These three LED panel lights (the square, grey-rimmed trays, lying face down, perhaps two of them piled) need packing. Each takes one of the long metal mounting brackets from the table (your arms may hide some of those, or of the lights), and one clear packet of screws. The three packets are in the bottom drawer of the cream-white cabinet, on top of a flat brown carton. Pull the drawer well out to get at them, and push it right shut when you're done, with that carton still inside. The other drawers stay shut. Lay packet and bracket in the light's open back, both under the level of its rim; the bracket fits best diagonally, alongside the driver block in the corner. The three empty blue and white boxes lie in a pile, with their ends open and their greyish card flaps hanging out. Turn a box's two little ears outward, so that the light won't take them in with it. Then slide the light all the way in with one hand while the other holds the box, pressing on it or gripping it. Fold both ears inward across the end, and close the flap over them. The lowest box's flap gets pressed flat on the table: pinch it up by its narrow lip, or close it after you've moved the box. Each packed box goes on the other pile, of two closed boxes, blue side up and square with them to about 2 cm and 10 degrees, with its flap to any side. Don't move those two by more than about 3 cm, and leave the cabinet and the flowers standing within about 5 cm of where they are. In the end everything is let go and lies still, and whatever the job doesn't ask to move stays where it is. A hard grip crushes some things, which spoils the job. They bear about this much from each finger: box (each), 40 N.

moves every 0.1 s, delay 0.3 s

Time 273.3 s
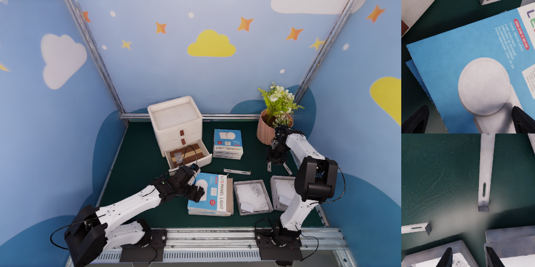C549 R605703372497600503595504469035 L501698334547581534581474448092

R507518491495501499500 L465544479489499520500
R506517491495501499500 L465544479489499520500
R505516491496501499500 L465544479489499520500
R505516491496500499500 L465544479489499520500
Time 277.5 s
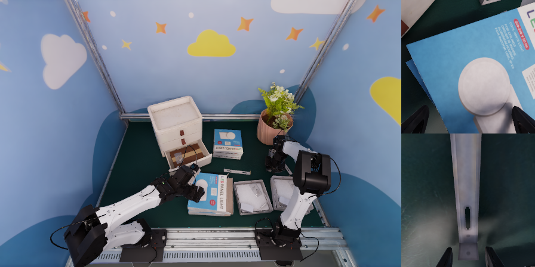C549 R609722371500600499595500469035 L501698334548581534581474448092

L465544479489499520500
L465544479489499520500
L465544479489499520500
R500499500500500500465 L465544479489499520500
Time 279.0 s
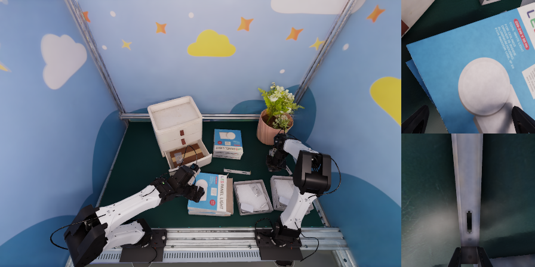C549 R610715370500600496595499470018 L501698334547581534581474448092

R510452474501481501490 L465544479488499520500
R512457471502478500490 L465544479489499520500
R514461470503475500490 L465544479489499520500
R515467465503472500490 L465544479489499520500
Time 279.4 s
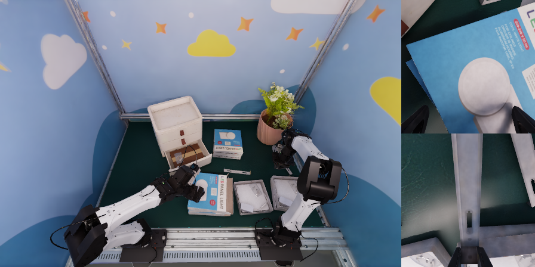C549 R614702365500600497598500482018 L501698334547581534581474448092

R515475460501471500490 L465544479488499520500
R515485455499469501490 L465544479489499520500
R515491454498469501490 L465544479489499520500
R515495455499469501490 L465544479489499520500
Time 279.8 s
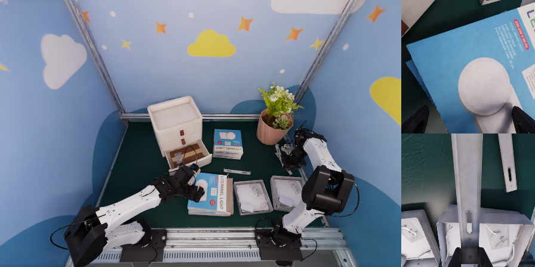C549 R621692355500600501600500508018 L501698334547581534581474448092

R514497456500469500490 L465544479488499520500
R513501458501470500490 L465544479488499520500
R513505460501472500490 L465544479489499520500
R512510467502476500490 L465544479489499520500
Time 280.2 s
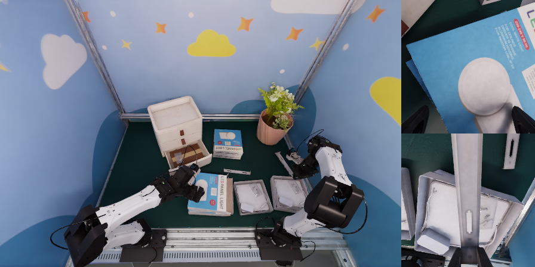C549 R627691342500600499595500530018 L501698334547581534581474448092

R511513475502481500490 L465544479489499520500
R509512482503484499490 L465544479489499520500
R506506492503488499490 L465544479489499520500
R505504494504490498490 L465544479489499520500
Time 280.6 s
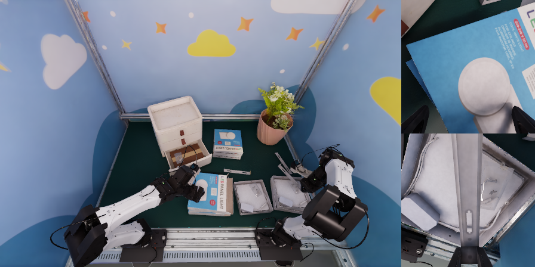C549 R632695329498600497588503548018 L501698334547581534581474448092

R504503495504492498490 L465544479488499520500
R503505492503493499490 L465545479488499520500
R502503494503494499490 L465544479489499520500
R502502495503494499490 L465544479489499520500
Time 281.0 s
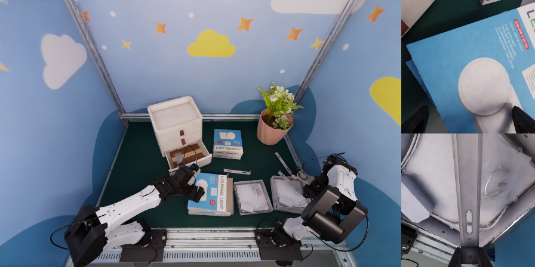C549 R634699326498600498583503556018 L501698334547581534581474448092

R501502495503495499490 L465544479489499520500
R501502495502495499490 L465544479488499520500
R501502495502496499490 L465544479489499520500
R500500497502497499490 L465544479489499520500
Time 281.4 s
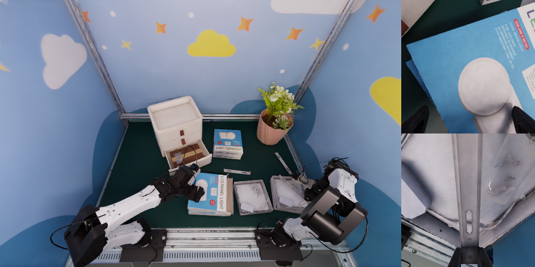C549 R635701323498600498580502560018 L501698334547581534581474448092

R499498498502498499490 L465544479489499520500
R499497500 L465544479489499520500
R498496500 L465544479489499520500
R498496499 L465544479489499520500
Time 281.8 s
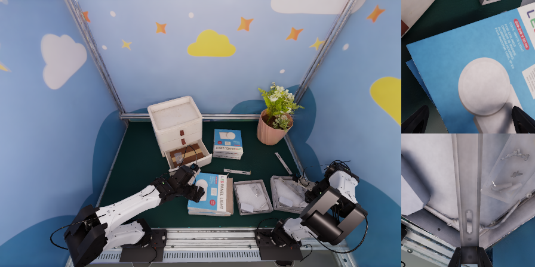C549 R636703322499600498578502562018 L501698334547581534581474448092

R497496499 L465545479488499520500
R498497499 L465545479488499520500
R497499499 L465544479489499520500
R497500499 L465544479489499520500
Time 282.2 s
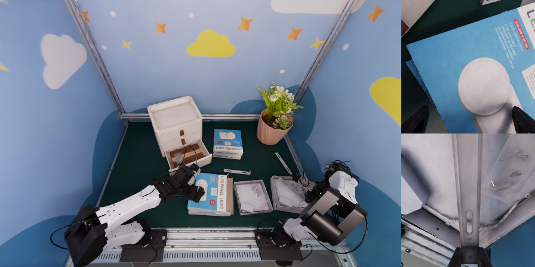C549 R636702322500600500578500563018 L501698334547581534581474448092

R498500500 L465544479489499520500
L465544479488499520500
L465544479489499520500
L465544479489499520500
